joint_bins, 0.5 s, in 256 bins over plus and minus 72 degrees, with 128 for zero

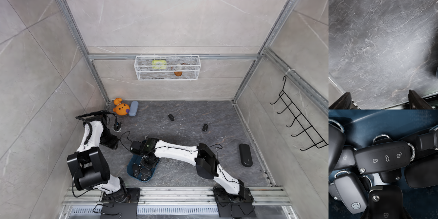R joints 72 136 120 -69 1 18, 156 150 69, 5 7 -100, 80 -60 0, 33. L joints 19 87 67 -70 -2 42, 244 394 126, -1 1 -100, -38 -92 0, 68. Camera -118 71 887, 65 0 -76, 0 -100 0

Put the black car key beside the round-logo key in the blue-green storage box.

128 129 129 127 128 128 33 128 128 128 128 128 128 191
